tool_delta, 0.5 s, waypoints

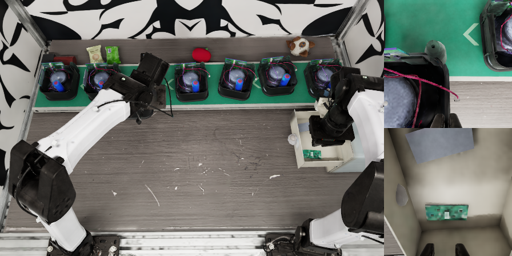R 338 753 287, 0 100 -10, 100 -1 -7, 17. L -141 733 427, -4 87 48, 100 4 1, 3. Camera 881, -2 91 41, 100 2 0

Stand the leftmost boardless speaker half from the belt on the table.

R500500500500500500501 L459534463488512513497
